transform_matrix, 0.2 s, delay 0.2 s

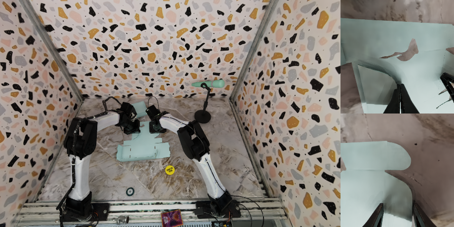R 447 -4 17, 36 14 -92, 9 -99 -11, 41. L 442 113 16, 19 -40 -90, 7 -91 42, 0. Camera -142 -67 858, 66 -3 -75, -2 -100 1
right matrix: 0.931 0.088 0.356 0.447 0.041 -0.990 0.138 -0.004 0.364 -0.114 -0.924 0.017; gripper: 0.041
left matrix: 0.980 0.070 0.187 0.442 0.141 -0.907 -0.397 0.113 0.142 0.415 -0.898 0.016; gripper: 0.000

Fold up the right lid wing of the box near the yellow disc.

right matrix: 0.940 0.084 0.332 0.442 0.031 -0.986 0.162 0.004 0.341 -0.142 -0.929 0.030; gripper: 0.034
left matrix: 0.980 0.068 0.189 0.442 0.139 -0.909 -0.393 0.110 0.145 0.411 -0.900 0.006
